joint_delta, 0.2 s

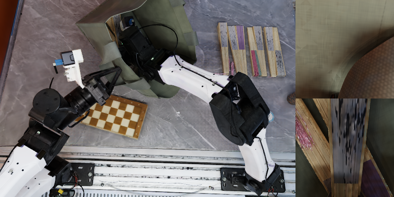R joints 48 128 96 -11 4 27, 414 126 81, 56 49 -67, 41 -87 -29, 23. L joints -26 43 23 19 19 -50, 255 118 252, 71 -70 -3, -43 -46 78, 18. Camera -2 22 817, 31 2 -95, 3 -100 -1

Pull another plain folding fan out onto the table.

R504391482411521596477 L500500500500501501482
